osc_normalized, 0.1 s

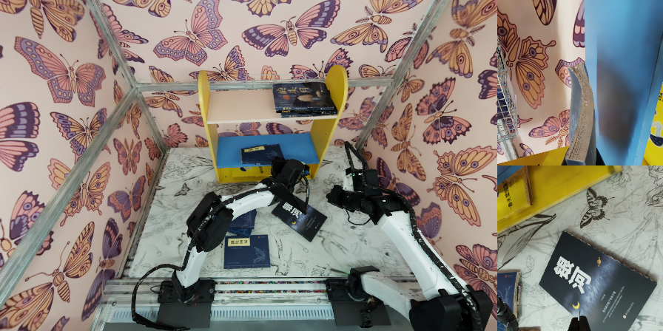R 283 -231 199, 58 29 -76, -17 -87 -46, 0. L 448 -47 223, 96 5 -27, -28 2 -96, 10. Camera -126 66 883, 64 1 -77, -1 -100 -2

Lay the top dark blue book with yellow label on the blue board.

[0.001, 0.001, 0.002, 0.000, -0.005, -0.009, 1.00, 0.051, 0.007, -0.015, 0.000, 0.000, 0.000, 1.00]
